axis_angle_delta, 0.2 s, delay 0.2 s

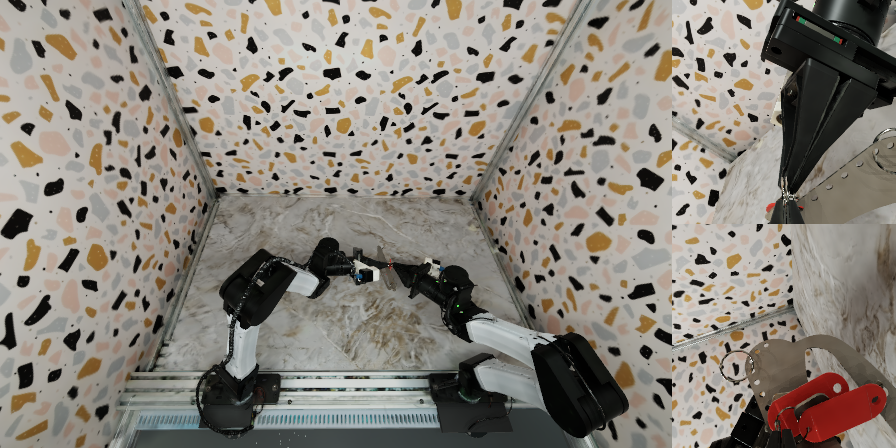R 296 -128 159, 72 66 -20, -33 7 -94, 2. L 294 -87 166, 6 -100 -5, -70 -1 -72, 2. Camera -144 77 874, 64 -3 -76, -1 -100 3

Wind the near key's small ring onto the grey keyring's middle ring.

right position: -0.1 0.0 -0.1; rotation: 0.19 0.70 0.69 0.6; gripper: 0.0
left position: 0.2 0.0 -0.2; rotation: 0.49 0.42 0.76 1.3; gripper: 0.0
